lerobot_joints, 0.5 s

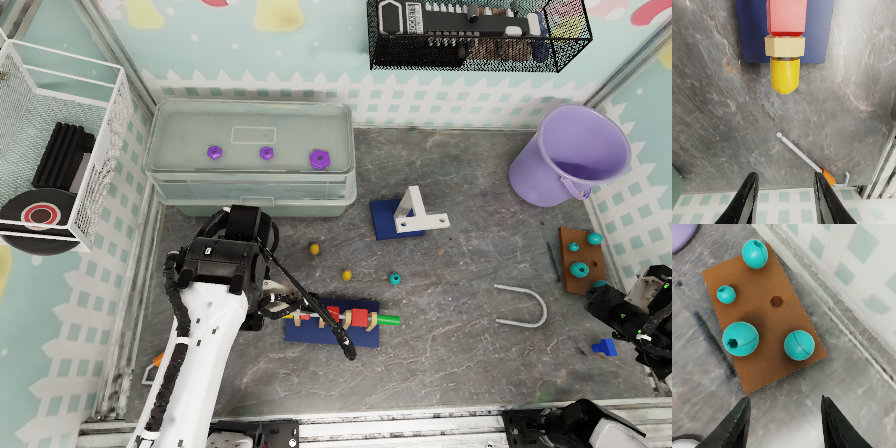R joints -30 64 27 -15 2 7, 241 -456 65, 51 -36 -79, -60 -80 -3, 50. L joints -8 83 70 -78 -5 89, 235 290 138, 0 8 -100, -100 9 1, 36. Camera 127 179 750, 40 -8 -91, -4 -100 7
{"right_j1.pos": -30.5, "right_j2.pos": 64.1, "right_j3.pos": 26.9, "right_j4.pos": -15.2, "right_j5.pos": 2.3, "right_j6.pos": 7.4, "right_grip.pos": 54, "left_j1.pos": -7.7, "left_j2.pos": 82.6, "left_j3.pos": 70.1, "left_j4.pos": -78.3, "left_j5.pos": -4.6, "left_j6.pos": 88.9, "left_grip.pos": 39}

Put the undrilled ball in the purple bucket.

{"right_j1.pos": -28.8, "right_j2.pos": 71.1, "right_j3.pos": 28.7, "right_j4.pos": -9.2, "right_j5.pos": 9.3, "right_j6.pos": 13.3, "right_grip.pos": 54, "left_j1.pos": -7.7, "left_j2.pos": 82.6, "left_j3.pos": 70.1, "left_j4.pos": -78.3, "left_j5.pos": -4.6, "left_j6.pos": 88.9, "left_grip.pos": 39}
